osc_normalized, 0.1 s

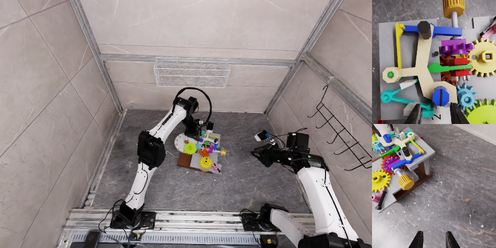R 258 -262 224, 58 45 -68, 62 -78 1, 26. L 373 0 174, -14 -48 -87, -96 29 -1, 33. Camera -119 83 849, 65 -1 -76, 1 -100 3

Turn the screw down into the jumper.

[0.000, 0.000, 0.000, 0.000, 0.000, 0.000, 0.44, -0.001, -0.001, 0.007, 0.000, 0.000, 0.000, 0.30]
